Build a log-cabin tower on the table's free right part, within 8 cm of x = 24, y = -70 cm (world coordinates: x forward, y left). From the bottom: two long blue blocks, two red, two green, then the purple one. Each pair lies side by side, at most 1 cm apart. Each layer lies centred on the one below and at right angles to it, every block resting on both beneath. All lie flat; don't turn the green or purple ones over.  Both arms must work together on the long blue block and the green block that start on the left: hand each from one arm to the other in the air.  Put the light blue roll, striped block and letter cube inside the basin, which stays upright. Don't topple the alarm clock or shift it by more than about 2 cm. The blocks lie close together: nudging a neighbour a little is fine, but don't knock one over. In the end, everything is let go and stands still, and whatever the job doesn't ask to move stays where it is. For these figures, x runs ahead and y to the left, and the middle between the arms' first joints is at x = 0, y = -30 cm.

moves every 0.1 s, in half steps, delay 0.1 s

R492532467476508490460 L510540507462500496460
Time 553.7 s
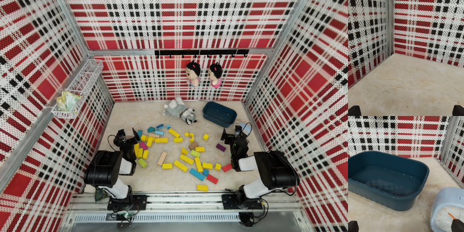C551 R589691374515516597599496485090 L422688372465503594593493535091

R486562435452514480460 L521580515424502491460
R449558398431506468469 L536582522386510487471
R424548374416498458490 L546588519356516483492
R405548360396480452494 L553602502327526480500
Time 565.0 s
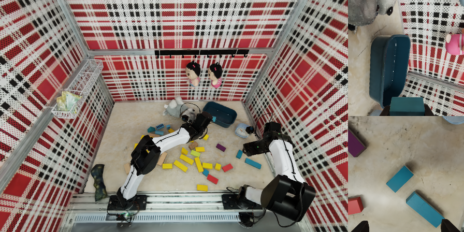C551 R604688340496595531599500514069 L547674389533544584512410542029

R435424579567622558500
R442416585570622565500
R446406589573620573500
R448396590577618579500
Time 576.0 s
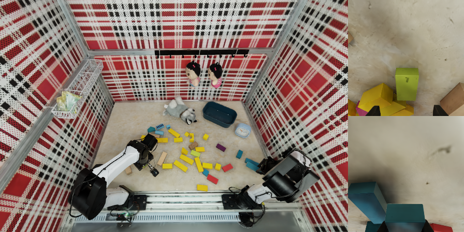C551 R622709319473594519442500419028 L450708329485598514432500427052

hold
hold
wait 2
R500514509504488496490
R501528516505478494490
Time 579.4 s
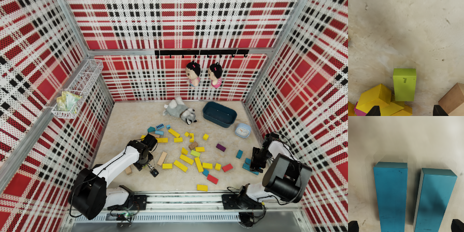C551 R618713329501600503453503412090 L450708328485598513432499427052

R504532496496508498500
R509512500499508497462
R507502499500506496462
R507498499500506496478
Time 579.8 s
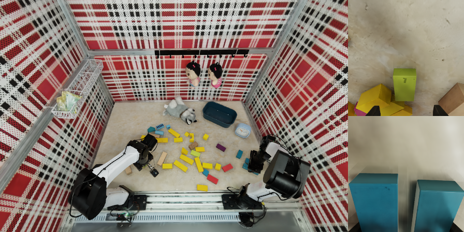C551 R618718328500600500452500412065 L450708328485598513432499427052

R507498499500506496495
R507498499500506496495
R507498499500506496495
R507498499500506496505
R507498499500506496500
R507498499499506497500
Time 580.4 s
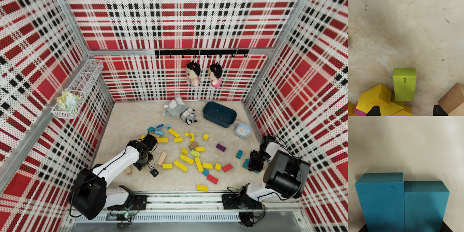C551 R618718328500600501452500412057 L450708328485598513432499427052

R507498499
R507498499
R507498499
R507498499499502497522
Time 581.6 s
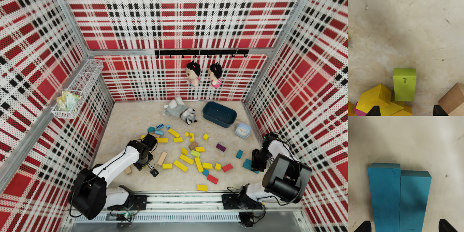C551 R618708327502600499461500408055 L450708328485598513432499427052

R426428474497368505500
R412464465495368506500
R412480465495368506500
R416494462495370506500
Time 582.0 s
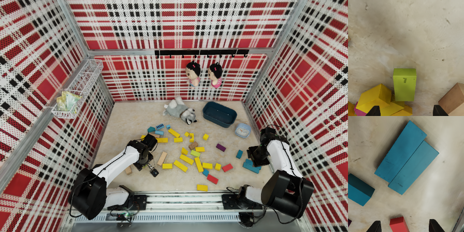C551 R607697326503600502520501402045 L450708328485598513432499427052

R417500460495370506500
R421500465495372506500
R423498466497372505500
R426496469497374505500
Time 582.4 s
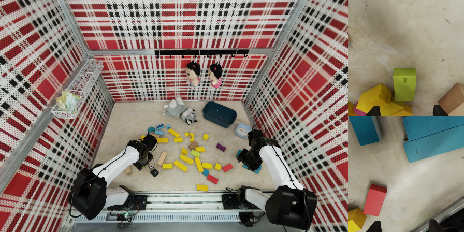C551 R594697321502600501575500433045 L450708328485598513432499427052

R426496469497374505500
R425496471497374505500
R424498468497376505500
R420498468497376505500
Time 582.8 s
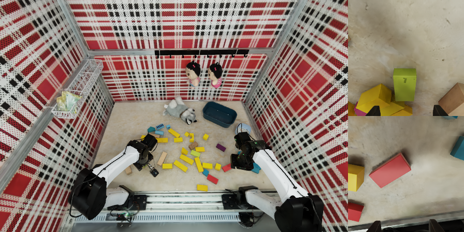C551 R581697317501600502600499491045 L450708328485598513432500427051

R418498467498378504500
R411498468500380504500
R404500469499382506500
R397508473501396507500
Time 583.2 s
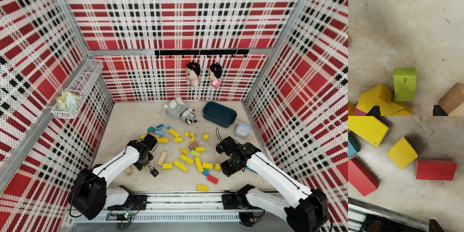C551 R568697312501600502586498552045 L450708328485598513432500427051

R393514477500410509500
R420526486502442510500
R445536493499470511500
R477536493496488507500
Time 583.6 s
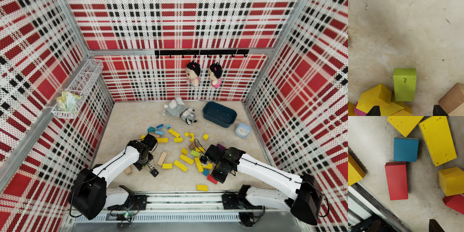C551 R555700307500600502557498582045 L450708328485598513432500427051

R493534487492492503500
R493518487494492504500
R489508490496492504500
R488502492496494504500
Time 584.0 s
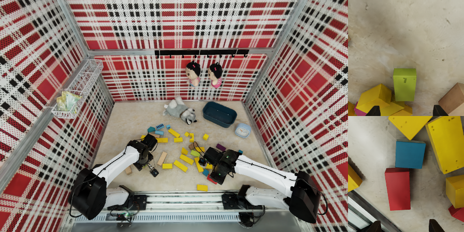C551 R555705306501600501556498583045 L450708328485598513432500427051

R488502492496494504500
R489500490496494504500
R489500490496494504500
R491500491496494504500
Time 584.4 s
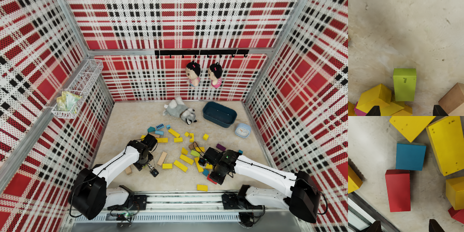C551 R555705306501600502555498584045 L450708328485598513432500427051

R493500492496496504500
R494500495496496504500
R496500496
hold
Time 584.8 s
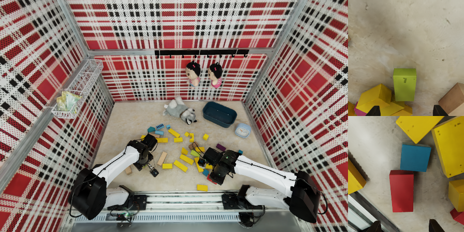C551 R554705306499600501553500585045 L450708328485598513432500427051

hold
hold
hold
hold
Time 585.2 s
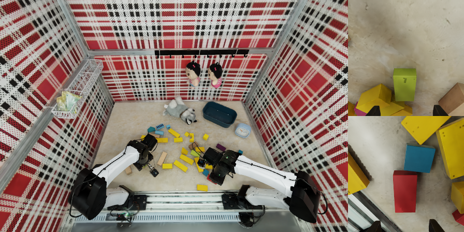C551 R554705305498600500552501585045 L450708328485598513432500427051

R491524509504500504500
R479546519507498508500
R484560514506498505500
R488558510504500504500
R496542504504500502500
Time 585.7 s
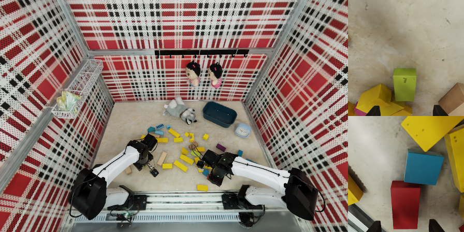C551 R553712305498600500552501586045 L450708328485598513432500427051

R502530501501500498500
R501516503
R501508503
hold
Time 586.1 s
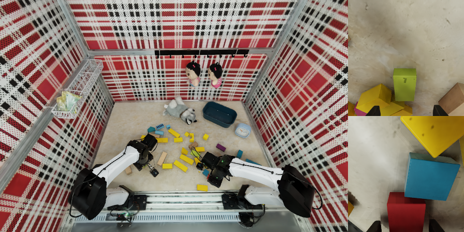C551 R554717305499600499552501586045 L450708328485598513432500427051

hold
hold
R502500501501500498473
R503500504501500498473
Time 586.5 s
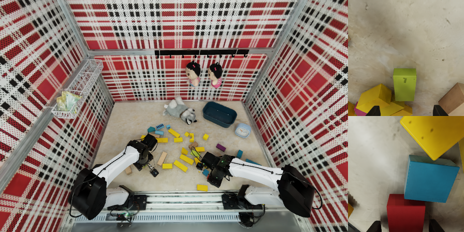C551 R553717305498600500552501586039 L450708328485598513432499427051

R511500496497500496485
R516500490495500493490
R522466482492504489490
R530434477491506487490
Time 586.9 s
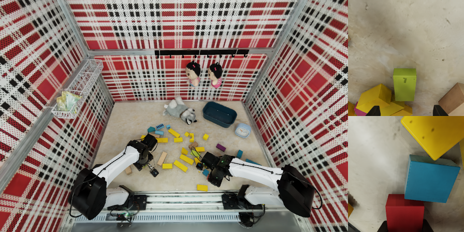C551 R554717305499600499551501586028 L450708328485598513432499427051

R538392490494532490490
R543362508499556497490
R576388532502582501490
R604426542501596503490
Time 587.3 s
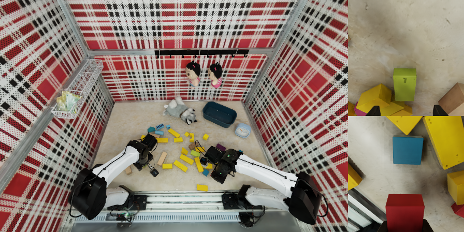C551 R557702307499600499564501577028 L450708328485598513432499427051

R627470542500606500490
R624486543500608500490
R620492547504608502490
R622494551504608500490
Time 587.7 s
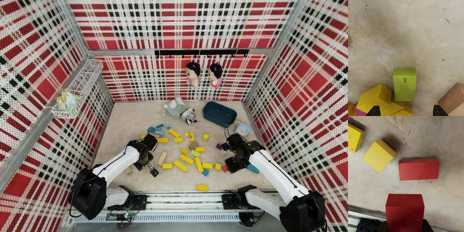C551 R578697316499600501596501527028 L450708328485598513432499427051

R629494560506606501490
R637490571510602498490
R626496570513580497490
R612502566513560497490
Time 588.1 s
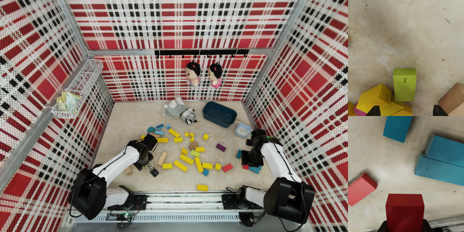C551 R601699324500600499595500469028 L450708328485598513432499427051

R572516548511534496490
R543526535510516498490
R515524519507508499490
R501526503501504503490
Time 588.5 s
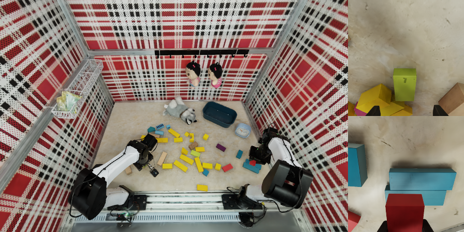C551 R612702330501600501588500452028 L450708328485598513432499427051

R496516498
R498508499
hold
hold
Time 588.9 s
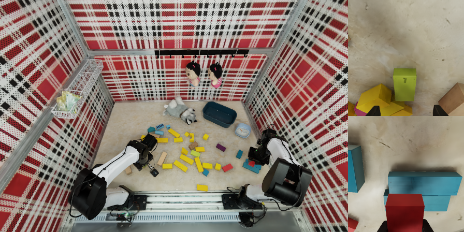C551 R612705329500600500588500452028 L450708328485598513432499427051

hold
hold
R507516504505502498490
R512530506509498496490
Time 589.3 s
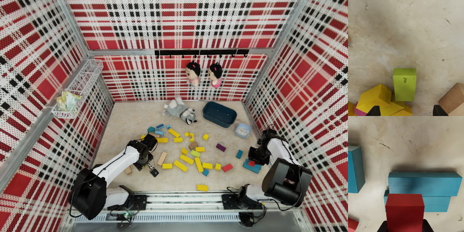C551 R612705330500600501588501452028 L450708328485598513432499427051

R510540503506498496490
R509538505
R504528504503498499490
R500524500499498502490
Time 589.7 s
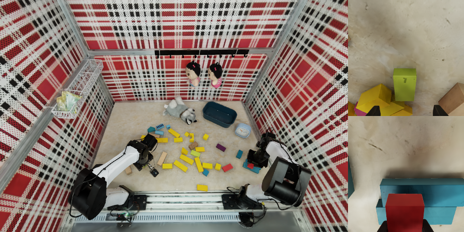C551 R613711328500600502587501451028 L450708328485598513432499427051

R500512500
R499506502
hold
hold
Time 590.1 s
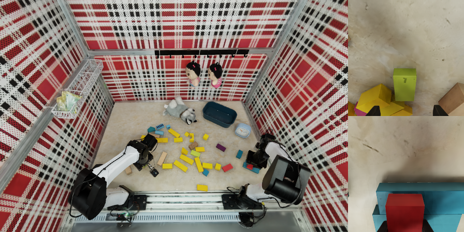C551 R613713328500600501587501451028 L450708328485598513432500427051

hold
hold
R500500500498498499524
R500500500498498499524
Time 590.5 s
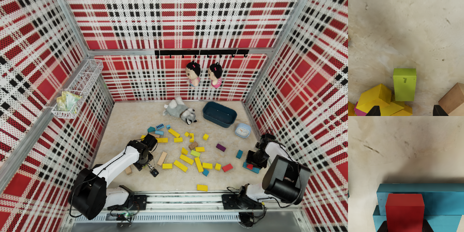C551 R613713328500600502587501451031 L450708328485598513432500427051

R496500491495498502517
R493498483492498503500
R491460478491492504500
R488422476489488504500
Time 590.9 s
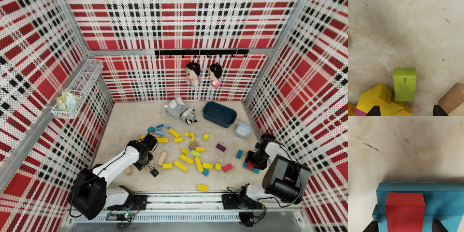C551 R612713327499600500588501452051 L450708328485598513432500427051

R461392485497450501523
R434380493504414497523
R395416490504390496513
R378454488502384496500
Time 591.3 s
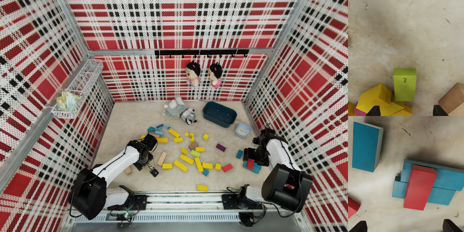C551 R606700328499600502597501476073 L450708328485598513432500427051

R373490485502398496500
R375512486504412497500
R413534485503444499500
R451544495504474500500
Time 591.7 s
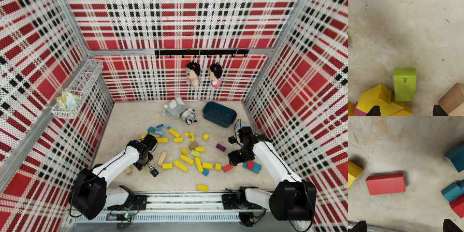C551 R583698325498600501594502533073 L450708328485598513432500427051

R486540497503494499500
R496532496501498498500
R498518499
R500508500
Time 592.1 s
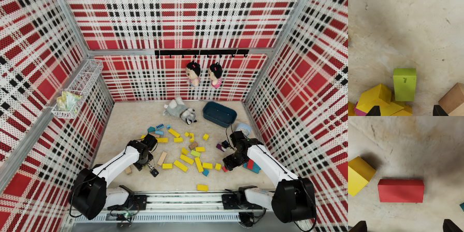C551 R580705323498600500591502540073 L450708328485598513432500427051

hold
hold
hold
hold
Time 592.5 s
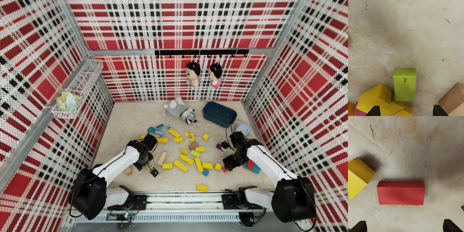C551 R580705323498600500591502540073 L450708328485598513432500427051

R493522514507502499500 L505520516505502498500
R487544529513504500500 L509542531511504496500
R488558523509504500500 L505556525508504497500
R494556517504504500500 L504560515503502499500
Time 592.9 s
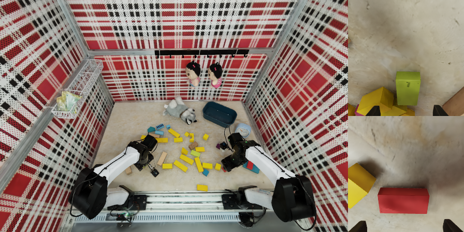C551 R578710323498600501591502541073 L450712329486598515431501427051

R501542507503504499500 L500546504500502500500
R503530499499502497500 L498536499497502501500
R503516499 L498520499
R502508501 L500512500
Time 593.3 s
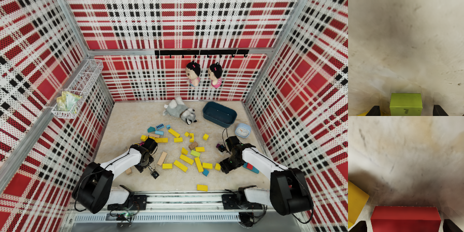C551 R578717323498600500591502541073 L450719329486598514431500427051

R501502503 L501508503
L500506500
L499506497
L499506497
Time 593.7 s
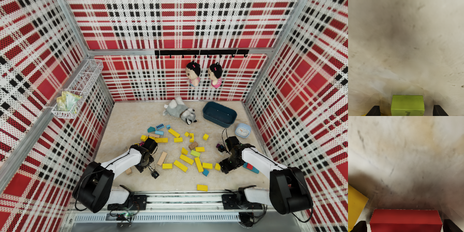C551 R578717323498600500591502541073 L450719330486598515431501428051

L499506497
L499504497
hold
hold
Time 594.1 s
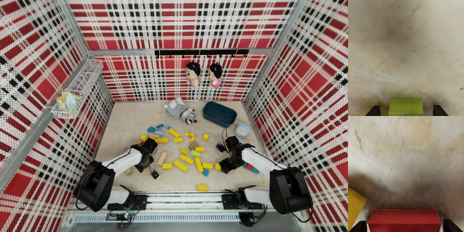C551 R578717323499600500592501540073 L450720329485598514431500428051

hold
R500500500500500500475 L502500501500500500467
R500500500500500500475 L502500501500500500467
R503500490496500500485 L502500501500500500482
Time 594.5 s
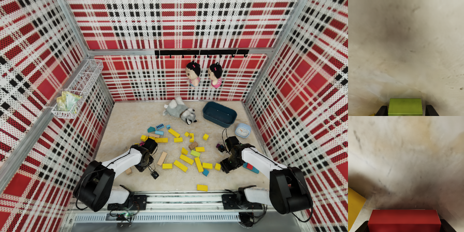C551 R578717323499600500592501540061 L450720329485598514430500428033

R503500481491500500490 L502500501500500500489
R505466473489492499490 L497500492495498502489
R506432465485484499490 L493502483491498504489
R524390479490462502490 L491464478491488504490
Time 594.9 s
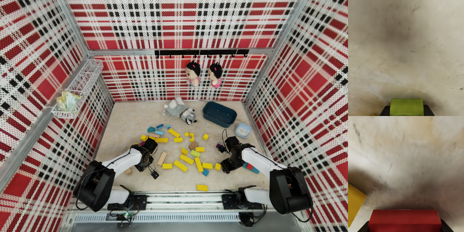C551 R579716321499600497591502541059 L450720329485598514430500428029

R540360500501442507490 L490426475492480503490
R589388509506426505490 L509376496509446487490
R626426508507414504490 L529340522531414471490
R653472494501404498490 L570346551541386449490
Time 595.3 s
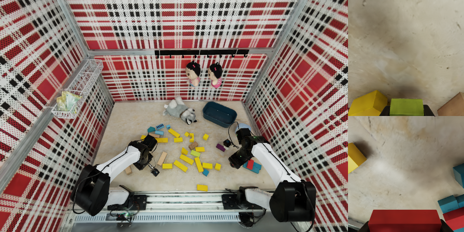C551 R588699325499600502582500557059 L450709330486598514441503420029

R658488497500396496490 L601368571545370433490
R647502502502410496490 L625412577538364421490
R639508509504426496490 L635438584533358412490
R595520512506454496490 L633450587527356402490
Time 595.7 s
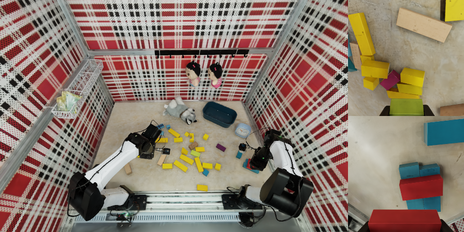C551 R613699322499600498561502579059 L465691339501595532497532405029

R554528514506474496490 L633446592525356394490
R518526509505486498490 L631436595522358386490
R504526497502494501490 L635428597521362378490
R497518492498496504490 L634422599516368371490
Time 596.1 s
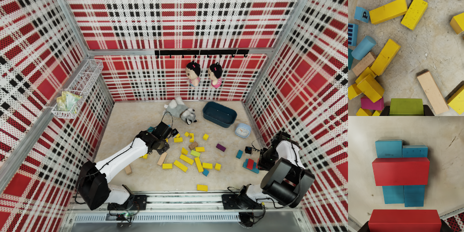C551 R622703323501600500551500586059 L484689348515588544567524430029

R499508493 L632418598513372368490
R500502496 L631414600508378360490
R500500496 L634410599503382356490
R498500495 L636408600497390351490
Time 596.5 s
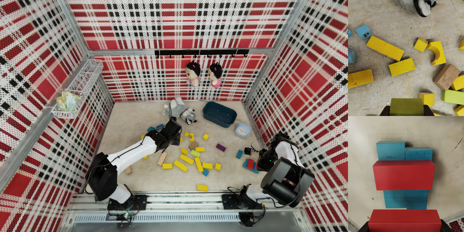C551 R621705322501600499551500586059 L503685359528576559596479481029

R498500495 L637404601492396348490
R498500495 L644406602487404348490
R498500495 L649410600483412348490
R498500495 L644422593486430372490
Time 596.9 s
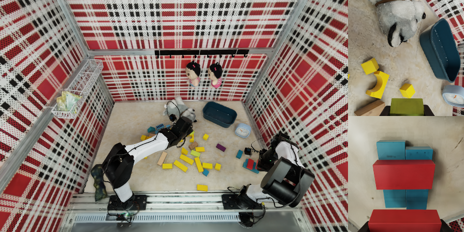C551 R622705322501600499550500587059 L524680373539560570563427528029

R497500496 L631434582490446396490
R495500497 L604448561498466434490
R495500497 L579460542506482462490
R496500500 L556468526508490479490
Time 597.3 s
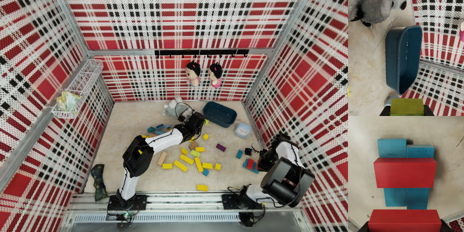C551 R622705322500600499550501587059 L544677385544549575520413545029

R496500500 L543474517509494487490
L529474513508494488490
L518472509510496489490
L513468509510496489490
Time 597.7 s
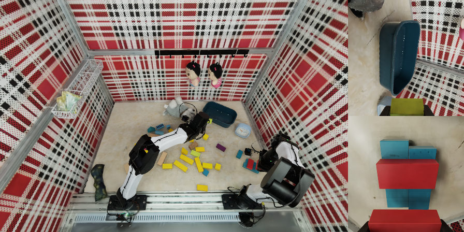C551 R622705321500600499550501587059 L549678387544548576517413545029

L512466508510496489490
L512466508510496489490
L512466508510496489490
L512470506509496491490
